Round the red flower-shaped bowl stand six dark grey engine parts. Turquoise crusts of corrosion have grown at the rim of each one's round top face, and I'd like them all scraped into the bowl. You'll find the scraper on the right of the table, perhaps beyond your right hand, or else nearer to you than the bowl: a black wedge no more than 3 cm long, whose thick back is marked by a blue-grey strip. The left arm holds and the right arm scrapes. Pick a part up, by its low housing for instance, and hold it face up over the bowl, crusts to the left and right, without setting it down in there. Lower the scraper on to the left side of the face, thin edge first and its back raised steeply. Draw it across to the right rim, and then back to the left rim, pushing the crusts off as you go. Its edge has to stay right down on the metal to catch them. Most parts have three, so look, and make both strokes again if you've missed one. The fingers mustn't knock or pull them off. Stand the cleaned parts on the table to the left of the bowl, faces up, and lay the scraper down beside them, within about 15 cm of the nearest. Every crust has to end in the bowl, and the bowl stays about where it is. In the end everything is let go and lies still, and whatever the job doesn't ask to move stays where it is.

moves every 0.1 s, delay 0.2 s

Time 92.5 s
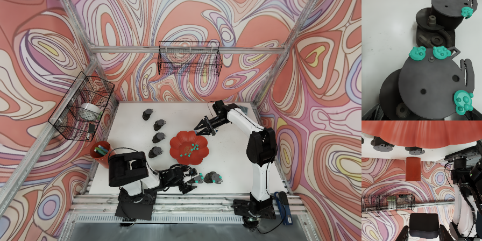C554 R519678361413542475528501404030 L518723309578559522528500404085

L503499501
L503499501
L502499501
hold
hold
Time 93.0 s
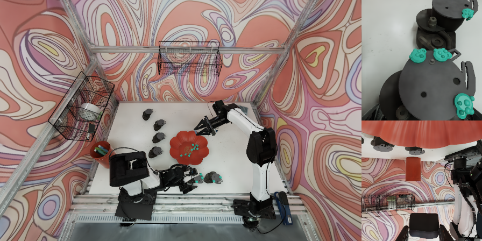C554 R519678361413542475528501404030 L518723309578559523528500404085

hold
L502500500501500500460
L502501500501500500460
L502501500500501500460
L502501498499502500460
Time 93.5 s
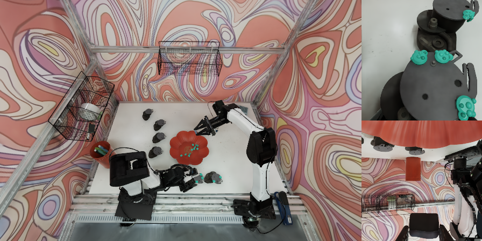C554 R519678361413542475528501404030 L518722310578559524529500404061

L501500498499502500460
L501500498499502500460
L506478499500502498490
L510456499501503495490
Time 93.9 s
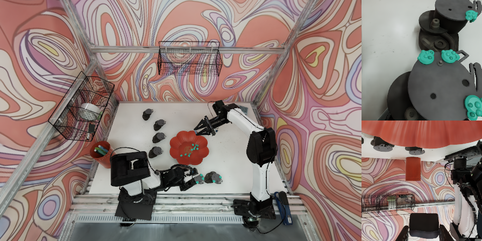C554 R519678361413542475528501404030 L519722310577558525530501404055

L512426496502508491490
L516403497504511487490
L508404512506514489490
L497417528508515493490
